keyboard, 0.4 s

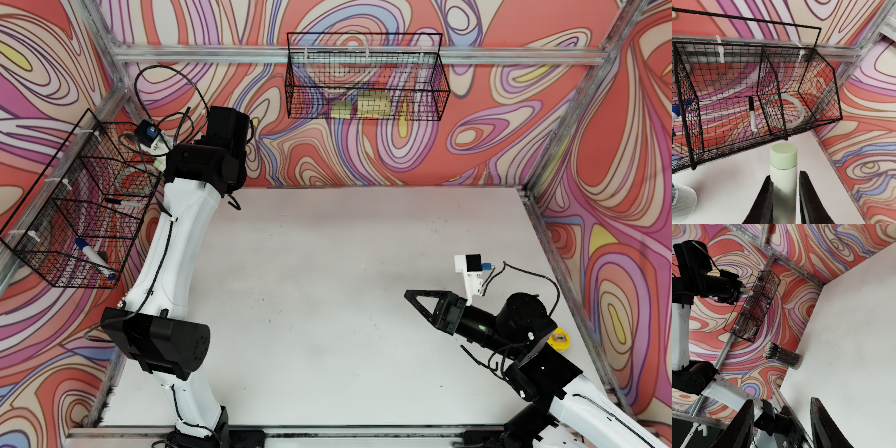R 141 617 328, -86 6 50, 30 86 41, 39. L -317 490 527, -78 42 46, 40 -23 89, 17. Camera 880, 0 78 63, 100 0 0

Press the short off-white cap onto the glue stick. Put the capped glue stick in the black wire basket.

L> a70 f23 w9 k5 q9 j1 x17
